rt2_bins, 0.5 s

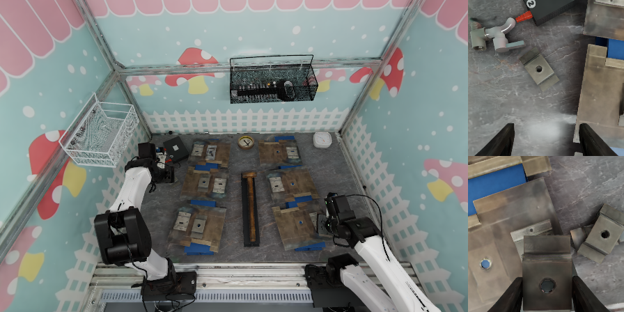R 170 -300 98, 39 -9 -92, -19 -98 2, 47. L 386 352 139, 41 0 -91, 1 -100 0, 67. Camera -94 45 906, 61 0 -80, -3 -100 -2

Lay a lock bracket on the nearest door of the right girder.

0 126 139 126 128 128 161 140 128 128 128 128 128 128 74
